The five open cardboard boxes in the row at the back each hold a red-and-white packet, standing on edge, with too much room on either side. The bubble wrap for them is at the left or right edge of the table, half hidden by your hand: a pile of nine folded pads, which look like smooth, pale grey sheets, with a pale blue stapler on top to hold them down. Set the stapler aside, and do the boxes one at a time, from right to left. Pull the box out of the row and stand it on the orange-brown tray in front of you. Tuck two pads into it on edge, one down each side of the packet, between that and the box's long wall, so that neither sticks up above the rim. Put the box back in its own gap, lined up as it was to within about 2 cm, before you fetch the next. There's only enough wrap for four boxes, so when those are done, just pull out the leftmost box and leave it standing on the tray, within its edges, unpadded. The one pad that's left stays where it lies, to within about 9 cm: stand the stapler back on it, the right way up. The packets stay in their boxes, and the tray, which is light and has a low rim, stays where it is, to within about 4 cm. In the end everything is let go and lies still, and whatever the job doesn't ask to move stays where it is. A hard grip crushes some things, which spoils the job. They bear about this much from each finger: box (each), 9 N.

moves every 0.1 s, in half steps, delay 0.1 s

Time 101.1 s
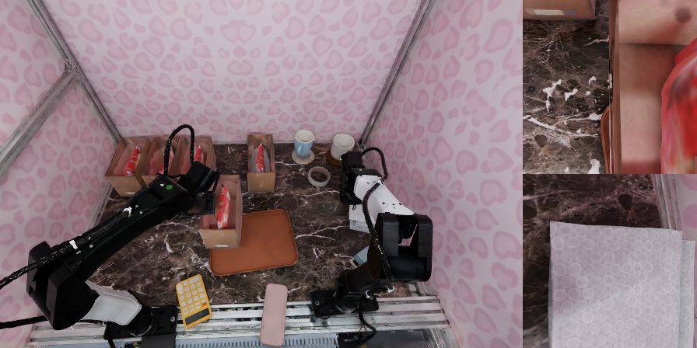C552 R597688367544586525589460481000 L459672355502592539600499497004

L503500507
L502502504
L503502502
L503502502
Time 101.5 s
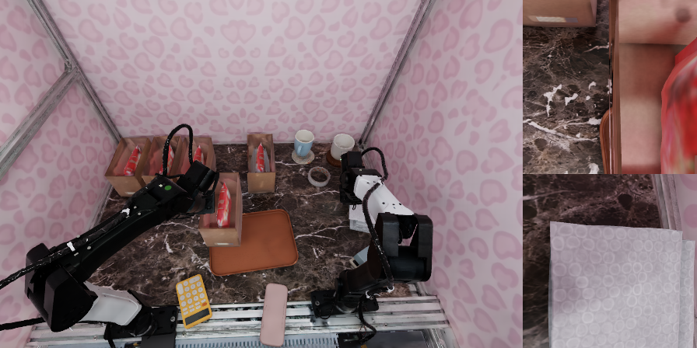C552 R597688367544586525589460481000 L459672356502591541600499497004

hold
hold
hold
hold
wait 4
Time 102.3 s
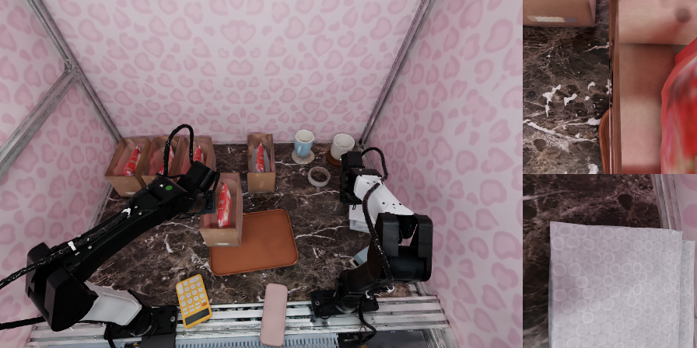C552 R597688367544586525589460481000 L459672356502591540600499497004

hold
hold
R509494496499506486540 L511498502501514498500
R520490494497514470540 L522498502501528498500
R518486494493518446539 L538498503500548496500
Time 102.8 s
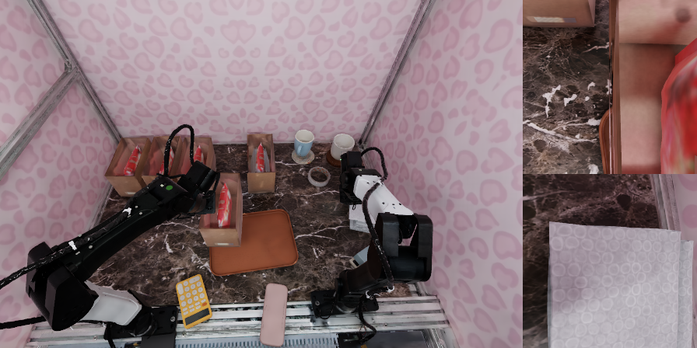C552 R597687367546585525588458480026 L460672356503591540600499495004

R515490495489520427515 L552500499500566496500
R501506503483518417508 L563502497500580496500
R493512507482516411500 L566504496499588497500
R494530510487512426500 L569508495497592498500
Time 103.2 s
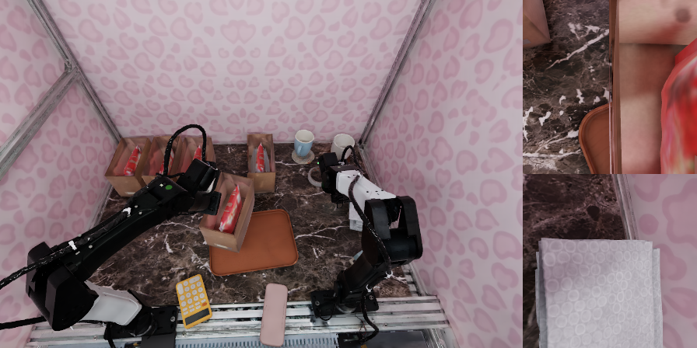C552 R592687371573565519568429481053 L468672356516591538593499462004

R496544507489508442500 L572508493497594498500
R507546497494504461500 L578498492499594494500
R511544497493502472500 L582486489501594491500
R521526496496498483500 L584484486499594490500
